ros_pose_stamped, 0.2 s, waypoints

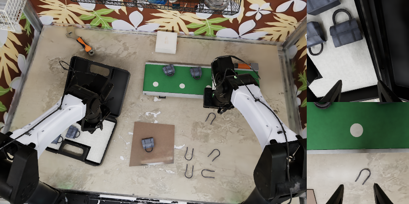R 391 -209 87, 18 0 -98, 0 -100 0, 47. L 289 215 61, 2 9 -100, 86 -51 -3, 55. Camera 62 -3 875, 37 2 -93, 8 -100 1
right_pose: {position: {x: 0.3907, y: -0.2086, z: 0.0873}, orientation: {x: -0.996, y: 0.000, z: -0.088, w: 0.002}}
right_gripper: {position: 0.0468}
left_pose: {position: {x: 0.2891, y: 0.2154, z: 0.0608}, orientation: {x: -0.868, y: -0.494, z: -0.034, w: 0.034}}
left_gripper: {position: 0.0549}

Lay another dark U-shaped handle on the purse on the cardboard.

right_pose: {position: {x: 0.3556, y: -0.1941, z: 0.0854}, orientation: {x: -0.995, y: 0.035, z: -0.097, w: -0.006}}
right_gripper: {position: 0.0465}
left_pose: {position: {x: 0.2961, y: 0.2591, z: 0.0638}, orientation: {x: -0.817, y: -0.574, z: -0.036, w: 0.032}}
left_gripper: {position: 0.0539}
